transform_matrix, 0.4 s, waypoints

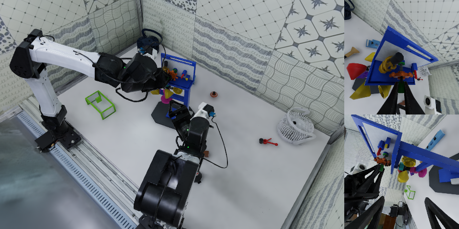R 304 -77 191, 45 89 -10, 21 -21 -96, 76. L 352 2 265, 88 -8 -46, 24 -77 60, 11. Camera -112 -423 856, 46 40 -79, 66 -75 0
right matrix: 0.867 0.207 0.453 0.304 -0.413 -0.211 0.886 -0.077 0.279 -0.955 -0.097 0.191; gripper: 0.076
left matrix: 0.404 0.238 0.883 0.352 0.636 -0.767 -0.084 0.002 0.658 0.595 -0.462 0.265; gripper: 0.011

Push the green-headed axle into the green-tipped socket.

right matrix: 0.876 0.204 0.438 0.303 -0.400 -0.201 0.894 -0.075 0.270 -0.958 -0.094 0.192
left matrix: 0.411 0.235 0.881 0.355 0.631 -0.771 -0.088 0.001 0.658 0.592 -0.465 0.264; gripper: 0.000
